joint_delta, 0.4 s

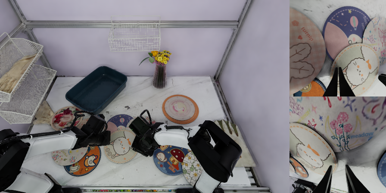R joints 48 95 49 -28 -7 69, 199 -42 25, 10 30 -95, -32 -90 -31, 28. L joints -36 85 35 -13 -1 -35, 257 121 28, 39 -27 -88, -6 -96 27, 0. Camera -129 -74 824, 64 1 -76, 0 -100 0

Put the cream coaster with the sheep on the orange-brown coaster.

R504520495511509506501 L502531475544500503500
